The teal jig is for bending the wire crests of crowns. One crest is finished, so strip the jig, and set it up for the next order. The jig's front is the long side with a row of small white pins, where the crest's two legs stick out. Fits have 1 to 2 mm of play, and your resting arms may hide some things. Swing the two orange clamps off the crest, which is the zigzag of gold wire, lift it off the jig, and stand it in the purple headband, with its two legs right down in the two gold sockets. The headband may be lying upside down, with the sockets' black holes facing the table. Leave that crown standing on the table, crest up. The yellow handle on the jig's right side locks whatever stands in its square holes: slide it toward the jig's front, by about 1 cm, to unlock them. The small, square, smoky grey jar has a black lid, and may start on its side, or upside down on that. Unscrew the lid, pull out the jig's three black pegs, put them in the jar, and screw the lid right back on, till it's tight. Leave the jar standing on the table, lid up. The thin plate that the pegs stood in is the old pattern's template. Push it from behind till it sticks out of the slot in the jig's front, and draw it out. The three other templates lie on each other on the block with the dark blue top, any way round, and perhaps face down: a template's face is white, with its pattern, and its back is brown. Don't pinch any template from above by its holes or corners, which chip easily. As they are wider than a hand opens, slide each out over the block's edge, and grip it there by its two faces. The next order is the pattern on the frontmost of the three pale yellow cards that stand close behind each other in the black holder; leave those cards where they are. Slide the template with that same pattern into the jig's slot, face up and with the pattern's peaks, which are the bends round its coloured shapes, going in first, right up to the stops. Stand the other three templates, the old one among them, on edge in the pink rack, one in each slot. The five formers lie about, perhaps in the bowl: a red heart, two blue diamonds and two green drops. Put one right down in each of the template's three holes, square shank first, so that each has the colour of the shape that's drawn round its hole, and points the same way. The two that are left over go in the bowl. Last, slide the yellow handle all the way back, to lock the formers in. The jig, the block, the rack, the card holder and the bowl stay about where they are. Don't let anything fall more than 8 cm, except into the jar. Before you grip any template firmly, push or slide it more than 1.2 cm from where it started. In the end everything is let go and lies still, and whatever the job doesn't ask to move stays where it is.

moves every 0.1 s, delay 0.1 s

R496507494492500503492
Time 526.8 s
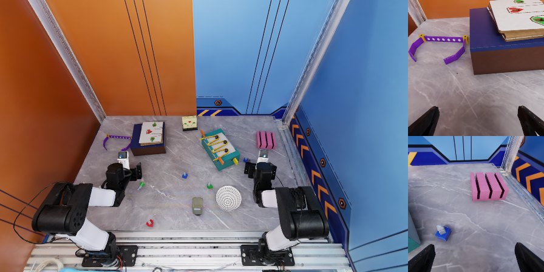C549 R571697385522541588598491480091 L411702386491545589600508506093

R493514489484500507492
R488508488479500511484
R483499491478501515484
R480493492477502517484
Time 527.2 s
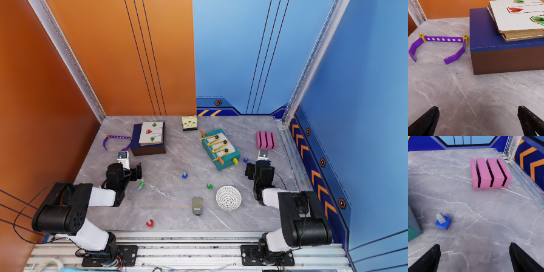C549 R568696384518557581598497481070 L411702386491545589600508506093

R479494489475504518484
R479496487473505517484
R480494486474506517484
R480495487474507516484
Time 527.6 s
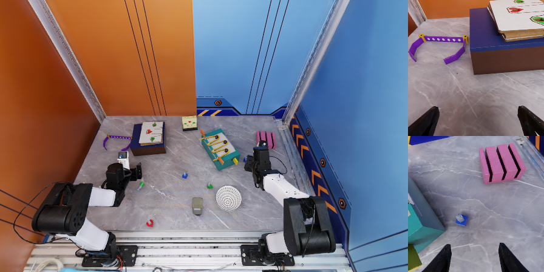C549 R562690386510573568597509477046 L411702386491545589600508506093

R481500486472507515484
R480503485471508514484
R480503485471509513484
R481502484472510512484
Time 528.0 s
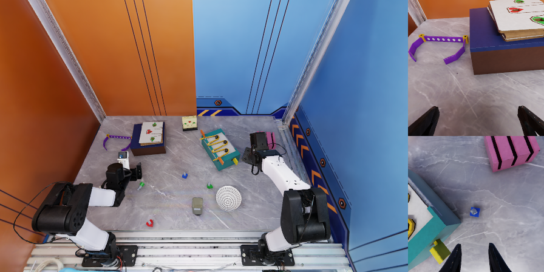C549 R557687387504585552594515469025 L411702386491545589600508506093

R481502484472511511485
R482502487473511510488
R481501491474511508490
R483503496479509507493
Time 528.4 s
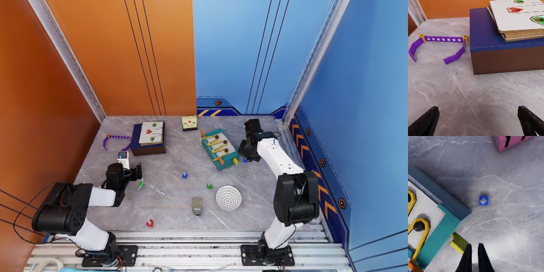C549 R551685390498595532588516456001 L411702386491545589600508506093

R486505497484507505500
R490506497487505504500
R492505497490504502500
R494507495492503501500
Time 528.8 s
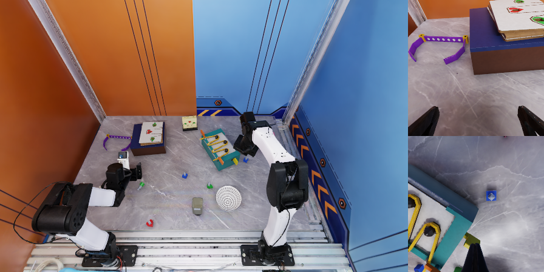C549 R548686392497597524586515451000 L411702386491545589600508506093

R496509491493502501500
R497511490493501501500
R498513490493501500500
R498516490493500500500
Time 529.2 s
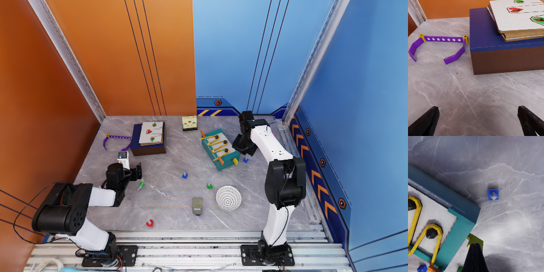C549 R547687392496597522585515449000 L411702386491545589600508506093

R498516490493500500500
R498514490494500500500
R498512491494500500500
R498510491495500500500
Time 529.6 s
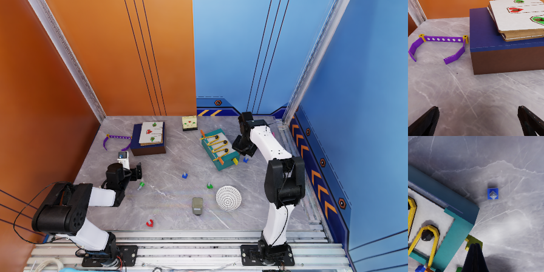C549 R547689392496598521585514449000 L411702386491545589600508506093

R498510492495500500500
R498510492495500500500
R499508492495500500500
R500506493496500500500
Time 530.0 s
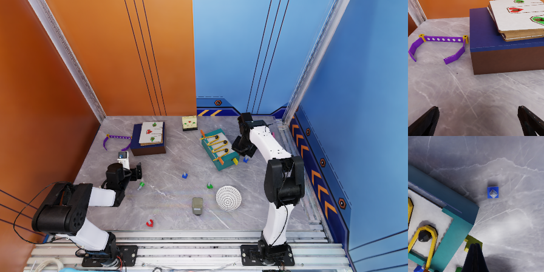C549 R547690391496598519585513449000 L411702386491545589600508506093

R500503494
R501501496
R500500498
hold
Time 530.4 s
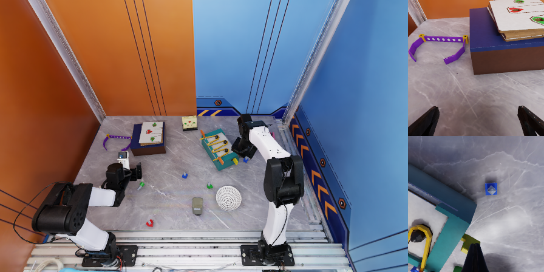C549 R547691390496599517585512449000 L411702386491545589600508506093

hold
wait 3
R501504502501501500500
R501509503
R501512504502501501500
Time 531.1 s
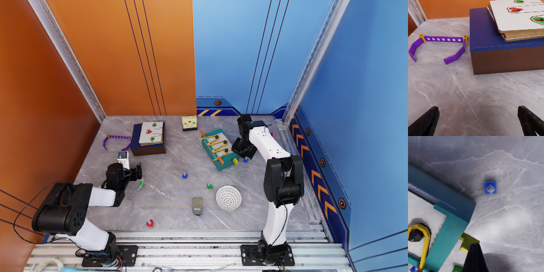C549 R547692389496599516585512448000 L411702386491545589600508506092

R501511505
R501509505
R502508505
R502508503502501500500
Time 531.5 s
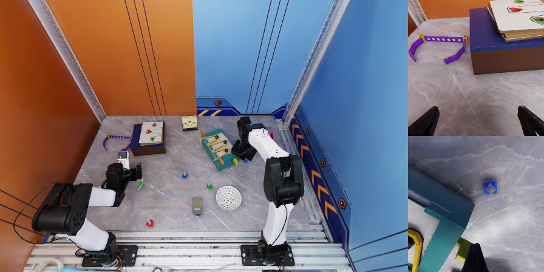C549 R547696389496599516585512448000 L411702386491545589600508506092

R502508503
R502505504501501500500
R502503504
R502501504
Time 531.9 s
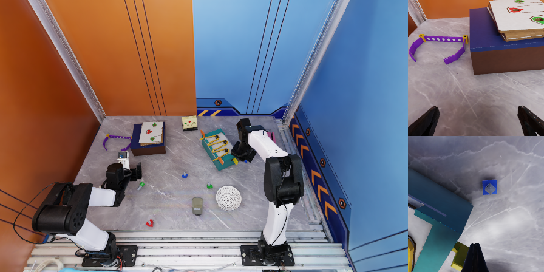C549 R547698388496599515584512448000 L411702386491545589600508506092

R502500504
R502499504
R502499504
R501499504
R501499503
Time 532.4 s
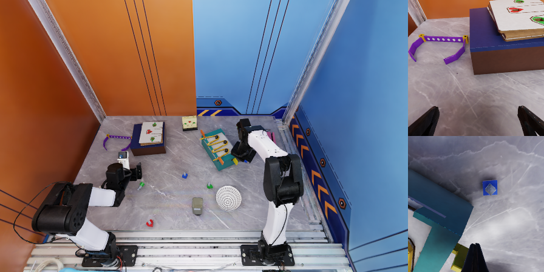C549 R547698389496599516584512448000 L411702386491545589600508506092

hold
hold
R497500499
R494500498
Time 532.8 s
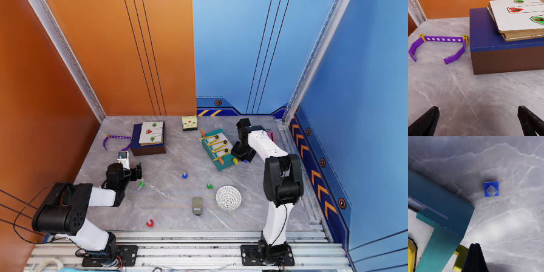C549 R547698389495599516584513448000 L411702386491545589600508506092

R493500497
R492500495
R490500494
R490500493
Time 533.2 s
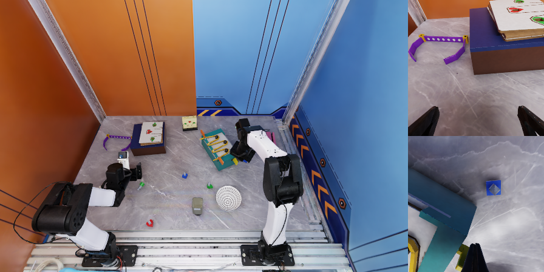C549 R546698389495598517584513447000 L411702386491545589600508506092

R491500492
R493500493
R495499493
R496498494
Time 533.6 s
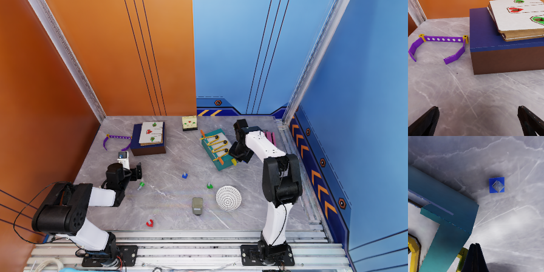C549 R544698389496598517584513447000 L411702386491545589600508506092

R497498494
R496498494
R497497494
R497497494
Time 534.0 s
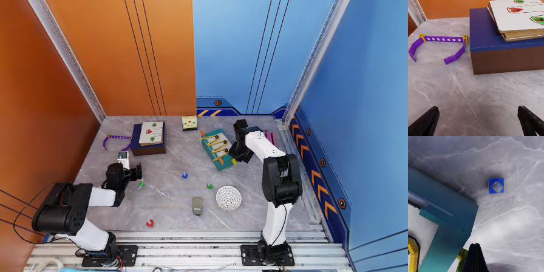C549 R545698389497598517584512446000 L411702386491545589600508506092

R496497494
R496497495
R497497496
R497498496
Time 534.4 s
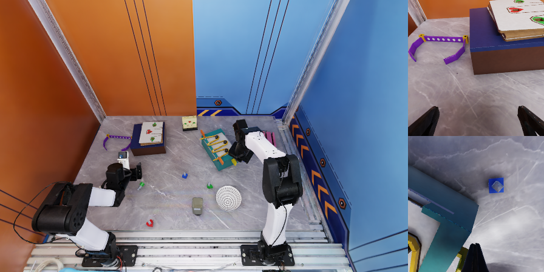C549 R544698389497598518584512447000 L411702386491545589600508506092

R498500497
R498500498
R498501498
R498501498
R498501498
R498501498
R498501498
R498501498
R498501498
R498500498
R499501498
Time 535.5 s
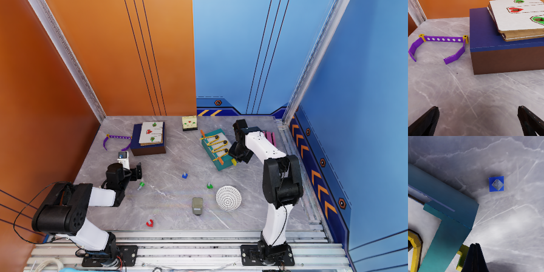C549 R544697388496598518584513447000 L411702386491545589600508506092

R499501499
hold
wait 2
R506492493496499499500
R512482486492498498500
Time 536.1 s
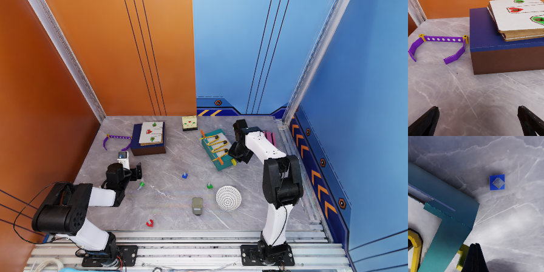C549 R544697387496599516584512447000 L411702386491545589600508506092

R512469495496495498500
R512460509503492498500
R508465516508486496500
R506473517511482493500
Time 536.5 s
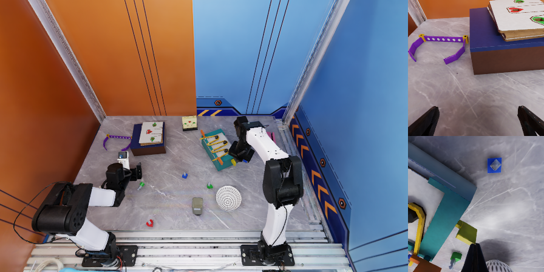C549 R542689384491599509588512454000 L411702386491545589600508506092

R503481513511478491500
R500483512512476491500
R499481514513476491500
R500481515514476492500
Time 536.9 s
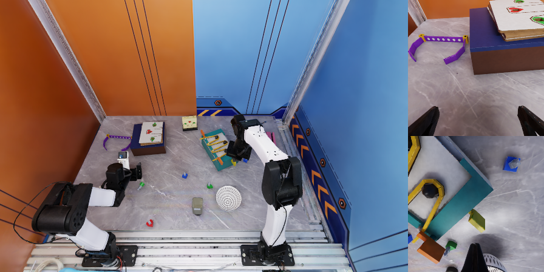C549 R537687381491599508597511477000 L411702386491545589600508506092

R501482515514476492500
R500483516514475492500
R500484515514475492500
R499485515514475492500
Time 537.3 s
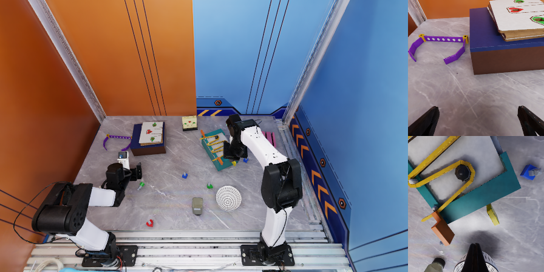C549 R532685380490599510599510503000 L411702386491545589600508506092

R498484515514477492500
R498484516514478493500
R497485518515481494500
R498485521515484495500
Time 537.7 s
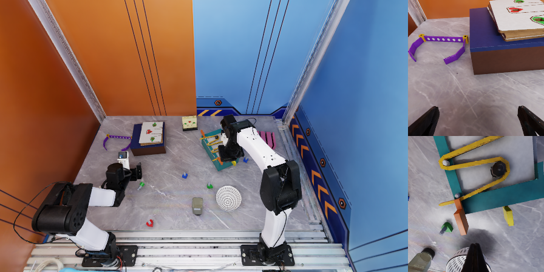C549 R526683378489599510595508530000 L411702386491545589600508506092

R501486522515489496500
R505490523514494496500
R509494524513498496500
R511498522512500496500
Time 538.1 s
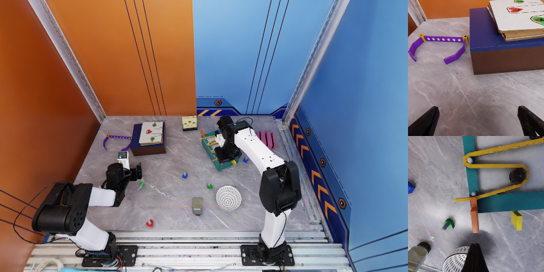C549 R524683377488599511592507539000 L411702386491545589600508506092

R512499522511501496500
R511499522511502496500
R511497523512502497500
R511496523512502497500
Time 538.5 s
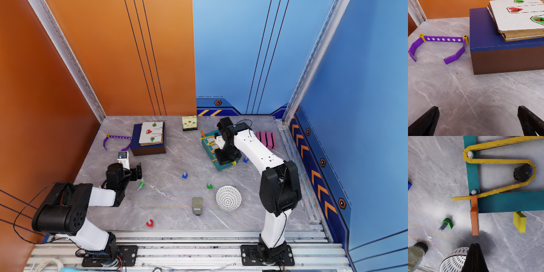C549 R525686376489599510592507539000 L411702386491545589600508506092

R511493524512502497500
R510490525512502497500
R510490525512502497500
R510490525512502497500
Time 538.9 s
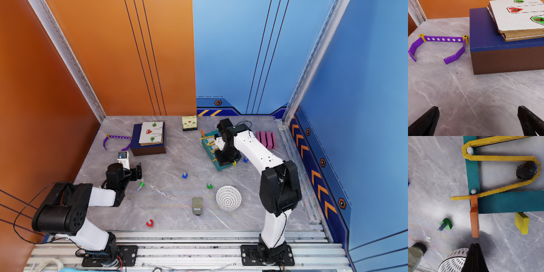C549 R525687376488599510592507540000 L411702386491545589600508506092

R510489525512502497500
R510490523511502497500
R509491519509502497500
R508493515507502497500
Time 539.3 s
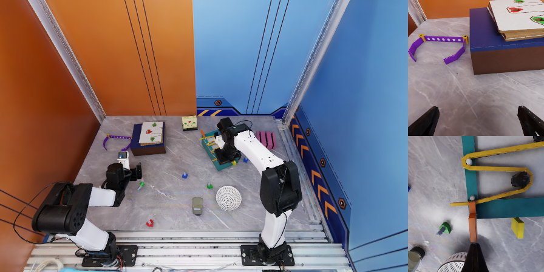C549 R525686379489598516592504540000 L411702386491545589600508506092

R504494510505502498500
R501496505
R500498502
hold
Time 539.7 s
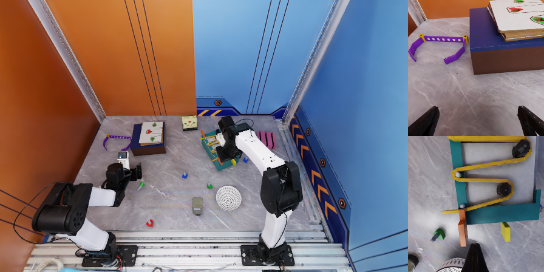C549 R527684382491597520592500539000 L411702386491545589600508506092

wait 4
R500507501
R500512503501501500500
R501516504
R501518502
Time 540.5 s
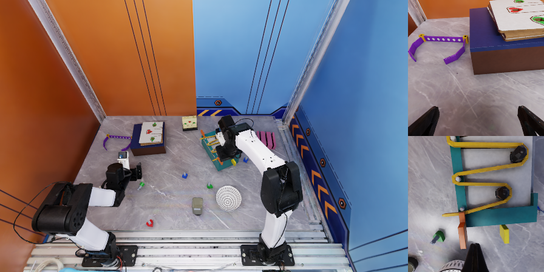C549 R526685384490597523592500539000 L411702386491546589600508506092

R503519499
R503519497
R504521495497501499500
R505520495497501498500
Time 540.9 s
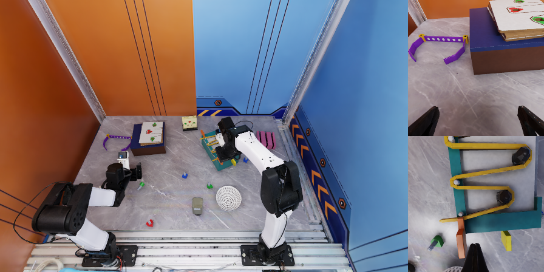C549 R526687384490597523592500539000 L411702386491546589600508506092

R504519495497501498500
R504517496497501498500
R504515495497501499500
R504513496497501499500
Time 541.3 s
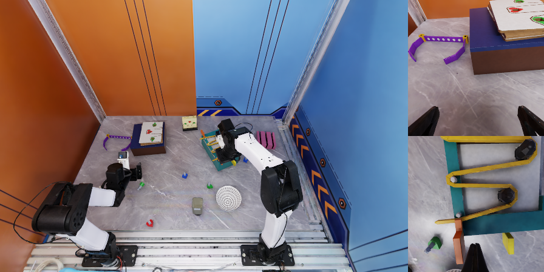C549 R526689384491597523592500539000 L411702386491546589600508506092

R504513495496501499500
R504512495496501499500
R503512495496501499500
R503512495497501499500
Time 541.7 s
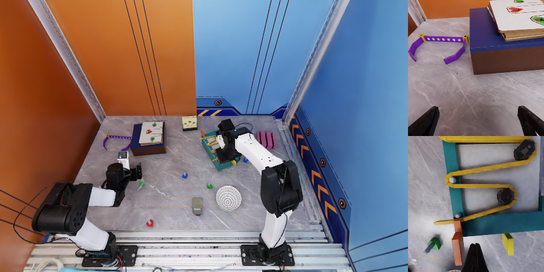C549 R527690384491597523592500538000 L411702386491546589600508506092

R502510496497501499500
R501507498
R500503500
R500503500
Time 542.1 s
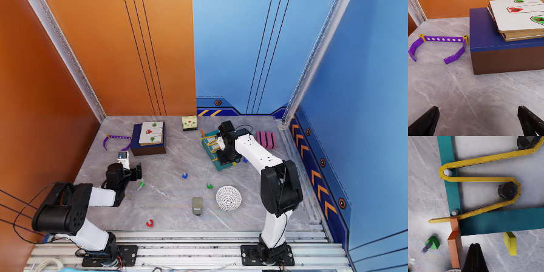C549 R527691383491597521593500537000 L411702386491546589600508506092

R500503500
R500503500
hold
hold
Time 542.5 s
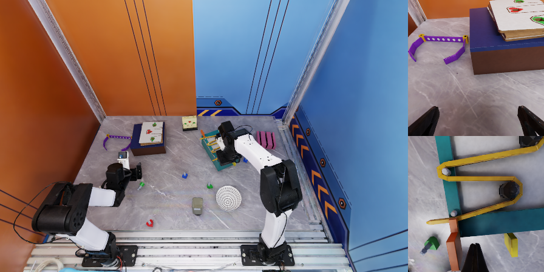C549 R527692382492598521593500537000 L411702386491546589600508506092

R495500498
R491500496
R487500495
R485500494
R485500494
